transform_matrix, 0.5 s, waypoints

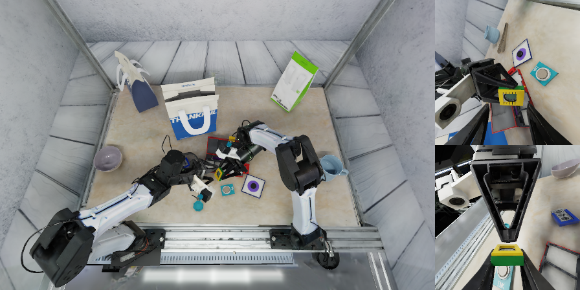R 230 -15 100, -57 77 -30, 80 43 -41, 36. L 223 20 123, 23 -84 -49, -54 31 -78, 56. Camera 0 0 850, 43 0 -90, 0 -100 0
right matrix: 0.184 0.804 -0.566 0.230 0.467 0.435 0.770 -0.015 0.865 -0.406 -0.296 0.100; gripper: 0.036
left matrix: -0.811 -0.539 0.226 0.223 -0.441 0.312 -0.841 0.020 0.383 -0.783 -0.491 0.123; gripper: 0.056

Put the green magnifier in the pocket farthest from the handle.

right matrix: 0.182 0.803 -0.567 0.230 0.470 0.436 0.768 -0.015 0.864 -0.406 -0.298 0.100; gripper: 0.000
left matrix: -0.802 -0.564 0.196 0.225 -0.447 0.349 -0.824 0.006 0.396 -0.748 -0.532 0.110
